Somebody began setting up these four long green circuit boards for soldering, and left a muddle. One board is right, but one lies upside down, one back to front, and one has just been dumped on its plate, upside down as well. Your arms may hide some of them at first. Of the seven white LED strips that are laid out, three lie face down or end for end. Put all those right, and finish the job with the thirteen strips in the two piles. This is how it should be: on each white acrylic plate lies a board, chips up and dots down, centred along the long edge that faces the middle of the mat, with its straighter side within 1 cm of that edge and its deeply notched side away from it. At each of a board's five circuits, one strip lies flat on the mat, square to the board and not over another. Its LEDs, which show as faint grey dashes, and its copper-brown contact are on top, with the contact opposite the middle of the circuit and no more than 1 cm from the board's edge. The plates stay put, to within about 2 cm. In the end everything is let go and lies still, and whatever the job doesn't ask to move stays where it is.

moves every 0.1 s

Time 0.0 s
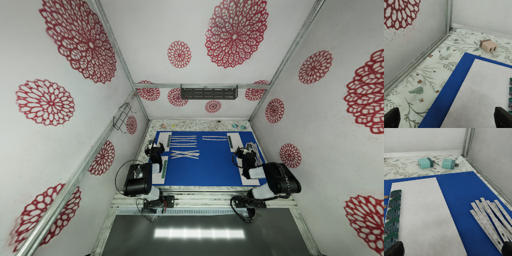C550 R605705369533526591594497466093 L417695372460528587590497543093

R494495498497498501500 L508495497497503499500
R488489496494496503500 L516491495495505497500
R477476492489493505500 L530479489489510495500
R467468490483490508500 L543472486484514492500
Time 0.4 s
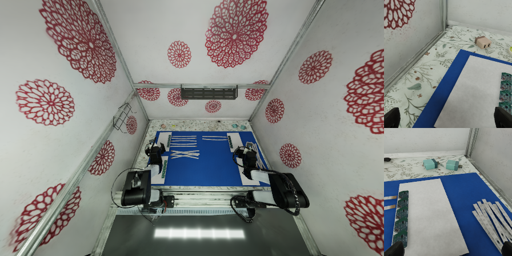C550 R601697368529529591596498470093 L422690370465533588592498538093

R461471486475489509500 L551470483477517491500
R460483479466489509500 L554477478471517490500
R461496472459489508500 L555490471464517491500
R462500467457490506500 L555497466460516492500
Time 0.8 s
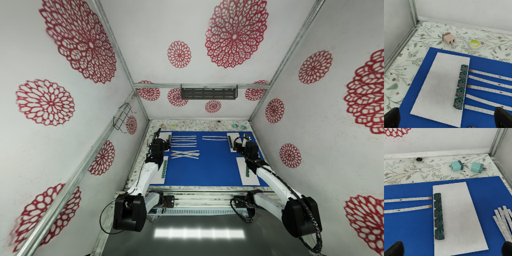C550 R588682368515544589598502482093 L437675368482546587597495523093

R463495464458492505500 L553496462460514494500
R463491463459493504500 L551491461461513496500
R465488463460495503500 L547492461462511498500
R467485462461496502500 L543492461463510499500
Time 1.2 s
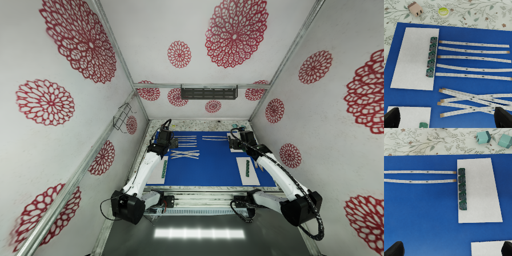C550 R574674362503571570600503493093 L456667363499571570600495506093

R476489464467498501500 L533495464469507500500
R484494466472499499500 L524496467473504501500
R496503469480501498500 L512501472480501502500
R500504477486501498500 L505501479486500501500
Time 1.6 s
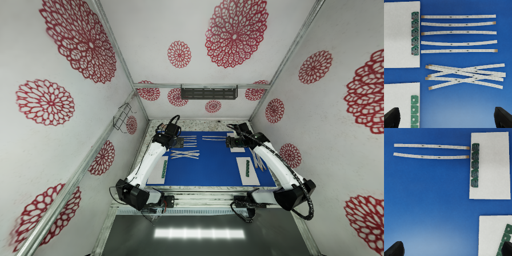C550 R565670354500587549600502496093 L467664356504586550600496499093

R503504483492502499500 L500503484491499501500
R502500490495501500500 L499500490494499500500
R501497494 L500498495497499500500
R500497496 L501497497
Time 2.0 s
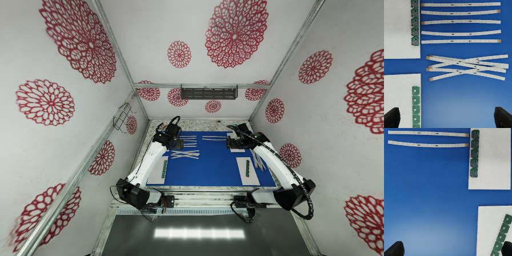C550 R566671351501590545600502495093 L466665354503589546600497499093

R500497498 L501497498
R500498499 L501497498
L501497499
hold
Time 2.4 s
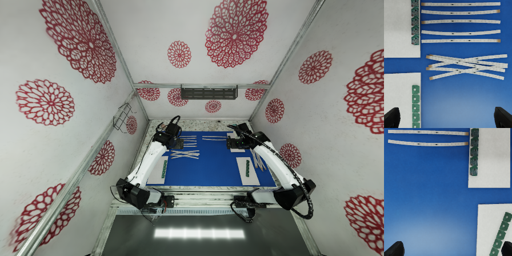C550 R566670350501590544600502495093 L466664353503589545600497500093

hold
hold
hold
hold
hold
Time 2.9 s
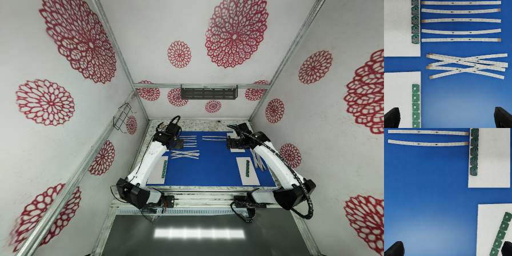C550 R566670350501590544600502495093 L466664353502590544600497500093

L494509498498500500460
L487519495495499501460
L476541487488500502466
L465559481483500504487
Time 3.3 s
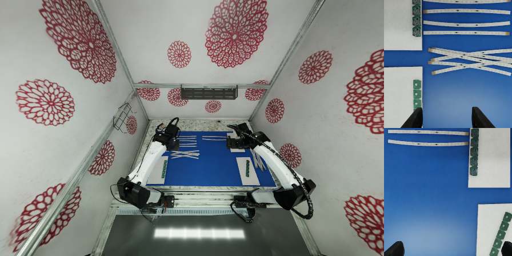C550 R566670350501590544600502495093 L462671351501593537600498503045

L460568476481501503493
L461568476481503501500
L464565478483504498500
L467563481483505497500
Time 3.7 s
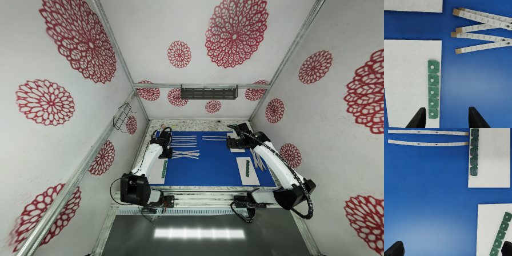C550 R566670350501590544600502495093 L450691344498598517600501506042

L474554485486505496500
L480544488489505496500
L489528492494505497500
L494518494497505498500
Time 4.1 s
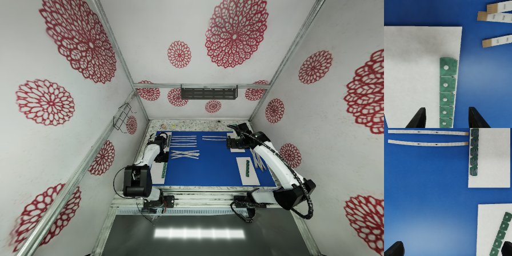C550 R566670350501590544600502495093 L442705340500600503600499505042

L498511494498504498500
L498508493498503499500
L498507492497502499500
L498507492497501499500
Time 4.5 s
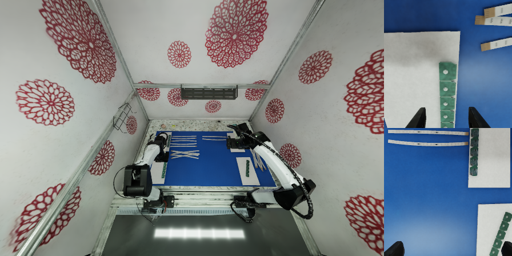C550 R566670350501590544600502495093 L442706341501600505600499502042

L498507491497501499500
L498507492497501499500
L499506493497501499500
L500504495
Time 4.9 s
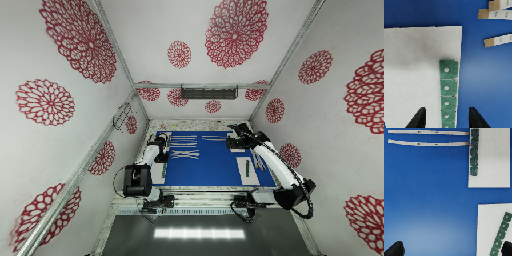C550 R566670350501590544600502495093 L442707340502600503600498502042

L500502497
L500501498
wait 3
L500506499
L501511498
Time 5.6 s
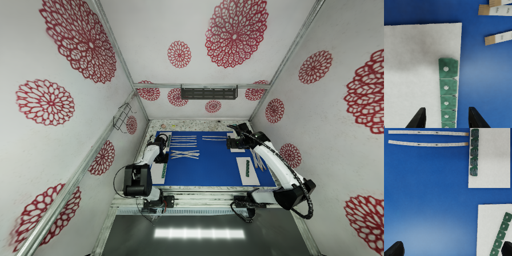C550 R566670350501590544600502495093 L442708339503600502600497501042

L501520498500500499500
L502526500
L501524503
L501520506503500499500
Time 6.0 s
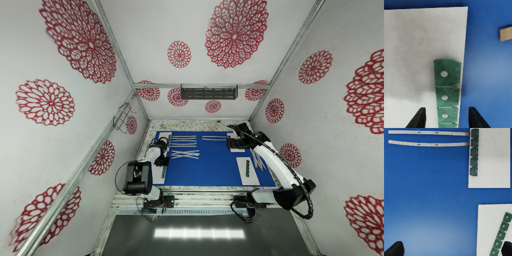C550 R566670350501590544600502495093 L442715336503600499600497501042

L500512508504500499500
L500507508504500499500
L500503507
L501502505
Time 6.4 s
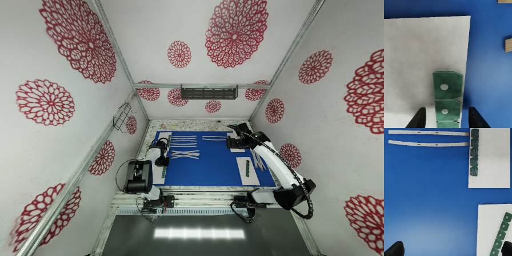C550 R566670350501590544600502495093 L442718337504600501600496501042

L501501503
L500501502
hold
hold
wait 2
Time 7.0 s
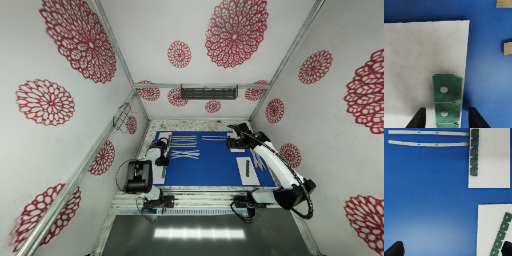C550 R566670350501590544600502495093 L442718338504600502600496501042

R497501502503494502462 L500500500500500500485
R493502505506487504462 L500500500500500500485
R484504509513472508479 L501500500500500500483
R476505510520459512500 L501500500500500500490
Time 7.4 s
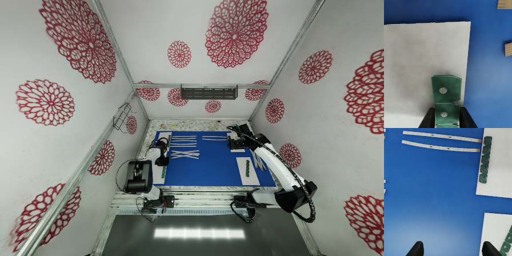C550 R563672352490587548599506509056 L442718338504600502600496501024

R469503515528449512500 L501496500500500500494
R461498520536443512500 L501491501500500500495
R454495523544440510500 L501481502500500500495
R453492523550439508500 L501471503500500500505
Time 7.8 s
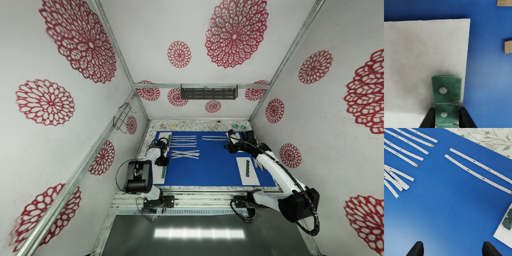C550 R555678356455570555582508557056 L442718338504600501600496501023

R453488522557440506500 L512462510506496494500
R454485522563442505500 L522457515512493489500
R455487520567444504500 L542455521520485477500
R457488517571447503500 L558455529526479467500
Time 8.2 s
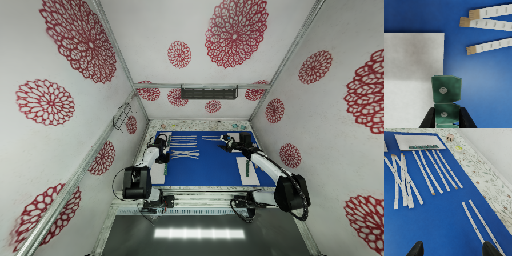C550 R542680364423540549542473587056 L448707342516598513598483508023

R457486513576449503500 L570456536527477456500
R458484509580452503500 L576458540526479449500
R460485505583455504500 L578457545522485444500
R463482505584457505500 L580451549520491442500
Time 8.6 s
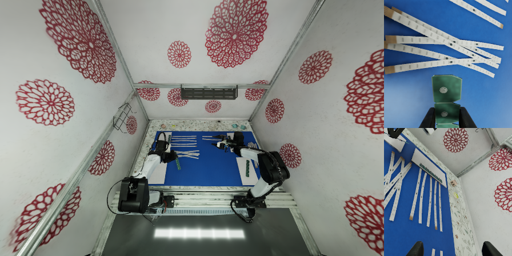C550 R530683373404511526508422562056 L467699350550577538578440518023

R470478501574465505500 L580444552517500442500
R479480496561473504500 L581441552515507442500
R490486490540483503500 L580439550511516446500
R496493490523489501500 L580436545510523449500
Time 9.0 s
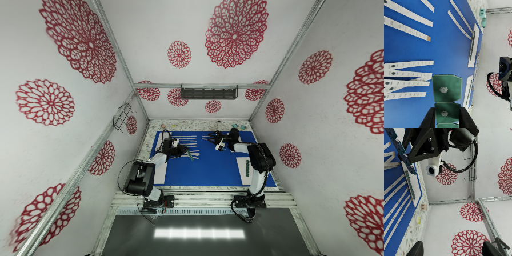C550 R522676376400499504501401511056 L489693363583541539538409515023

R499501492510494500500 L576430542509528455500
R500503494504497500500 L572423540511532461500
R500504497 L558428528511530469500
R500504497 L546439517510527477500
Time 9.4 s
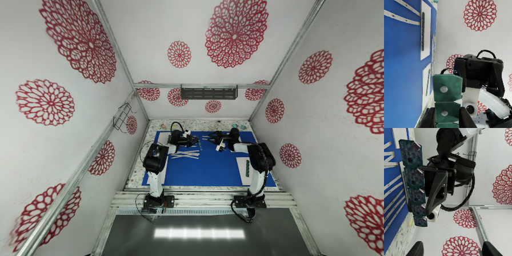C550 R522675375400498500502400503056 L509681378598507516506401508023

R500506498 L528456503507519485500
R500505499 L516468499505513490500
R501505499 L508477496505507494500
R501504499 L505481498505504496500
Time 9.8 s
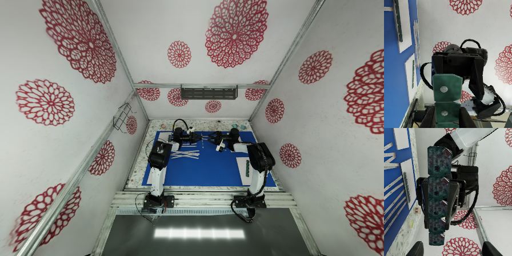C550 R522675375400498500502400504056 L514675378600498504498400507023

R501503499 L505484500506503497500
R501503499 L505485501506502497500
R501502500 L505486501506502498500
L504489501505501498500
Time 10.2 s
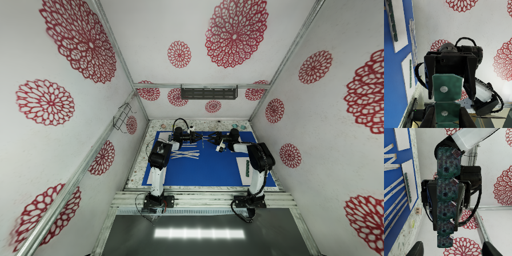C550 R522676374400499500501400504056 L515673378600496502496400505023

L502493500503500499500
L501497500
hold
hold
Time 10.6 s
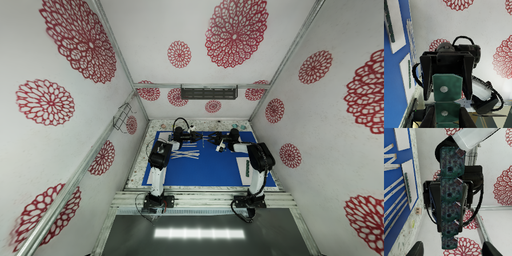C550 R522676374400499500501400504056 L515671378600495501495400503023

hold
R495500498
R490499496
R480497493498500500500
R472495491
R473494494
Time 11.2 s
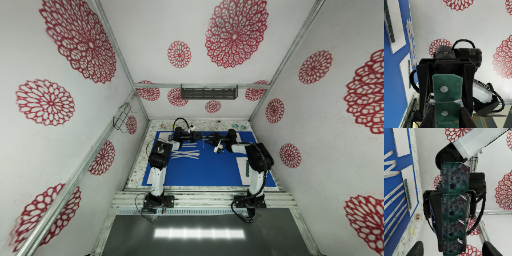C550 R515677371400499497501400506056 L515671378600495501495400503023

R477493498
R485493503499503500500
R490492505499503500500
R494491505500503500486
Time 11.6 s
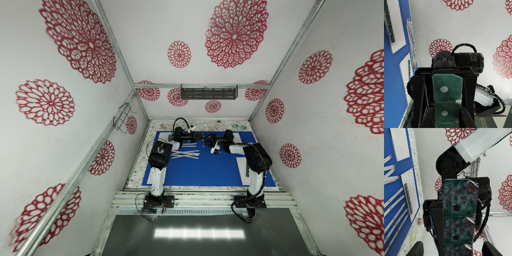C550 R511677370400499497500400508056 L515671378600495501495400503023

R496490505501503501486
R497489505502502501492
R497489504
R497489504
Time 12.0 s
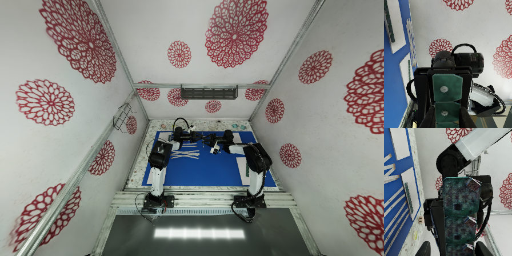C550 R511678370400500498500400509042 L515671378600495501495400503023

R497489504
R497490503502501501484
R499492501501501501484
R500495500500500500482
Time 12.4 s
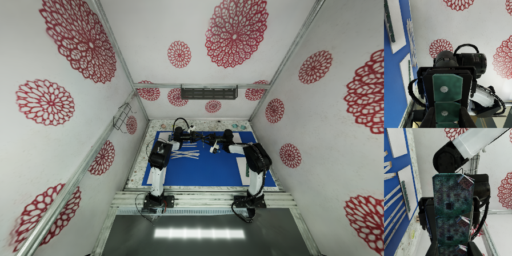C550 R510676371400499499501400507027 L515672378600495502495400503023

R500495500501500500491
R500494500502500501494
R500494500502500501495
R500495500502500501495
R500495500502500501505
R500495500
R500495500
R500495500
R500495500
R500495500
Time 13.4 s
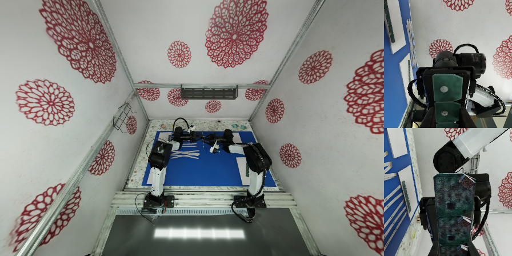C550 R510676371400499499501400508023 L515671378600495502495400503023

R500496500
R500496500
R500497500
R500497500
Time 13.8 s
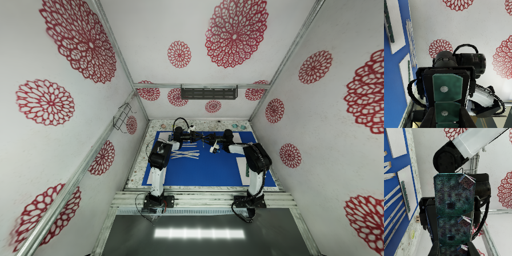C550 R510676371400499499501400508023 L515671378600495502495400502023

R500497500
R500497500
R500498500
R500498500
R500498500
R500498500
R500498500
R500498500
hold
R500498500 L500502500500501500519
L500501500500500500519
L500501501499500500512
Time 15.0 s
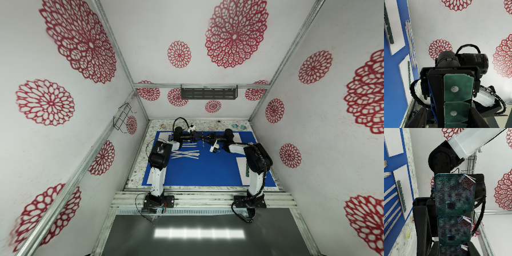C550 R510673371400498499502400506023 L515671378600495502495400501041

R501507500 L500502501
R501507500 L500503501
R501507500 L500503501
R506507501 L492503502
R511507502 L484503503
R521510498492504498500 L473505502494498501500
R531513494485508497500 L461508502491495502500
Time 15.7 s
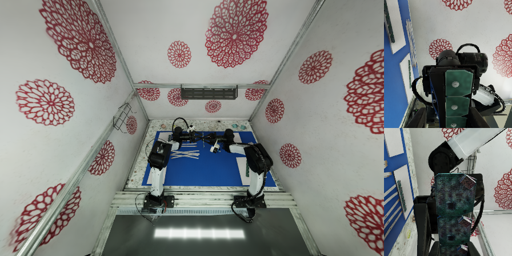C550 R512673371400498500502400506023 L512673378600496503496400504041

R545520485467518496500 L458515504477486506482
R550528478450525495500 L466512502468480508482
R552538473436532495500 L476510501461474513490
R553544475429536496500 L481515503456470517500
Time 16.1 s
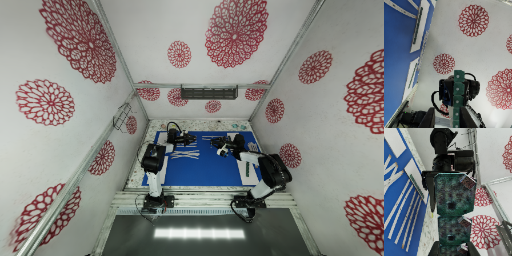C550 R528674363403504524506408539023 L501679380597509522501406535024

R555551476426540497500 L480526507452466524500
R557559475422542497500 L477537507448464529500
R558566472421545498500 L476541507448465535500
R560570467420546498500 L473538506451466539500
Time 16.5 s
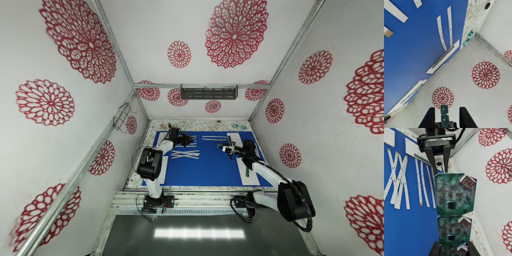C550 R545677357420525554531441574023 L497687384580548537506433574024

R561576461421548498500 L469538502454468544500
R562576457422550497500 L466547498454469548500
R561569455426551496500 L463558491454472553500
R561560453431552495500 L460558486456475556500
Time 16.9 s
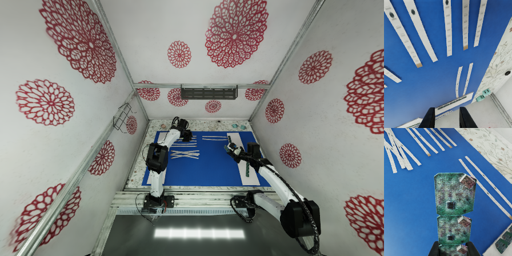C550 R563691348448562559568488572023 L493697390541587528506467594024

R562557450435553493500 L460545481464481550500
R561555446437553491500 L461531477471485542500
R560554445440552488500 L464515474479489529500
R560549443443550485500 L472505477486492519500
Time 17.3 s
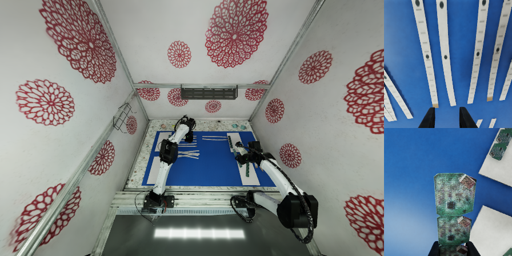C550 R581702339480591538595509529023 L488707389507599509503491600024

R550543448453543486500 L479500482491495511500
R540537453461535487500 L485499488495496507500
R521531463474522491500 L490498493497497505500
R508527474483513495500 L492498495497497504500
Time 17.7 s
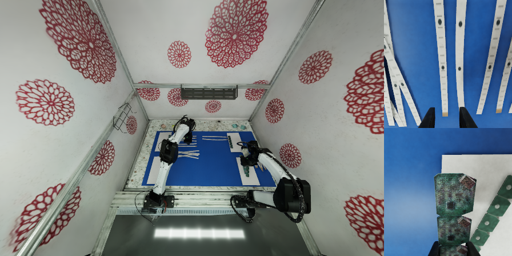C550 R592710331500599514600501495023 L485707386501600504501496600024

R500523480488507498500 L493498496498498503500
R498524480489504500500 L496499498
R497521480489502501500 L497502499
R497518480489501501500 L498502499
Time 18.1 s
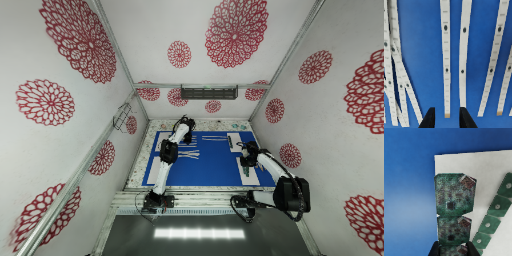C550 R592712331502599514600500491023 L484706385499600503500497600024

R497516480489501501500 L499502500
R497516479489500501500 L499502500
R498516478489500501500 L499502500
R498516478488500501500 L500502500
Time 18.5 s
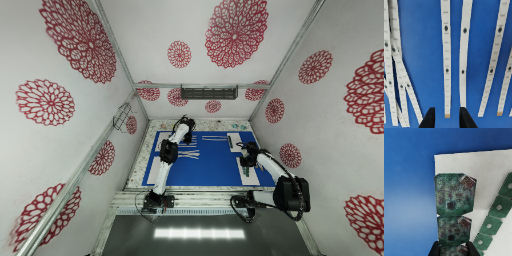C550 R592714330502599513600500490023 L484706385498600503500497600024

R498513481489500501500 L500502500
R498507487493500501500 L500502500
R499503491496500500500 L500502500
R499501494
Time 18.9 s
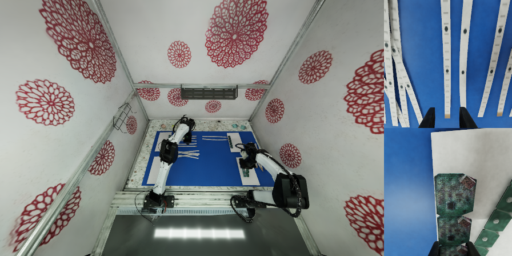C550 R591716327501600506600499490023 L484706385498600503500497600024

R499499497
hold
hold
hold
